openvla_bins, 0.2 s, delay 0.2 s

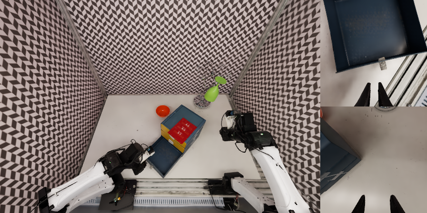R 351 141 724, -4 9 100, 100 -7 5, 30. L -87 316 737, 44 37 82, 55 62 -57, 10. Camera 889, -2 -63 -78

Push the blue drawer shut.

128 128 128 128 128 128 82 135 129 141 134 134 121 25
